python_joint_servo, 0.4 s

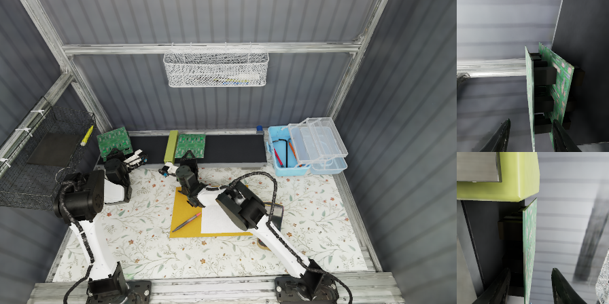R joints 48 152 104 42 45 -86, 519 109 86, 99 6 -9, 9 1 100, 41. L joints 8 122 51 65 -17 88, 519 427 116, 90 42 -10, -10 -4 -99, 41. Camera -118 -56 891, 63 -1 -78, -3 -100 -1
right.servo_j([0.844, 2.653, 1.811, 0.738, 0.784, -1.505])
right.gripper.move(0.041)
left.servo_j([0.141, 2.128, 0.888, 1.136, -0.294, 1.540])
left.gripper.move(0.041)

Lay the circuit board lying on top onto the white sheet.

right.servo_j([0.844, 2.653, 1.810, 0.741, 0.784, -1.505])
right.gripper.move(0.042)
left.servo_j([0.156, 2.160, 0.985, 1.083, -0.271, 1.543])
left.gripper.move(0.037)
